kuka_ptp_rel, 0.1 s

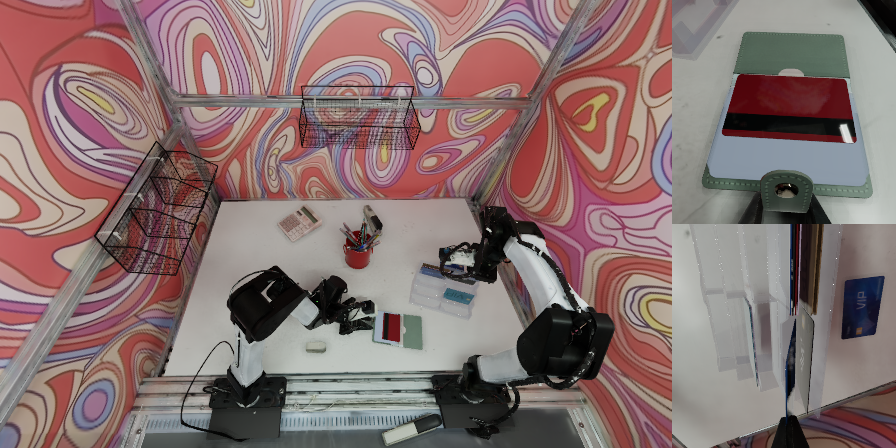R joints -7 84 74 -72 3 -79, 275 -342 165, 13 -5 -99, 94 -31 14, 1. L joints -45 111 35 32 43 32, 184 -41 13, -10 -85 -51, -99 11 2, 21. Camera -124 74 888, 63 -1 -77, -2 -100 1

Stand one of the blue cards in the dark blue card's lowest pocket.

R: GRIP(0.0)
L: GRIP(13.9)
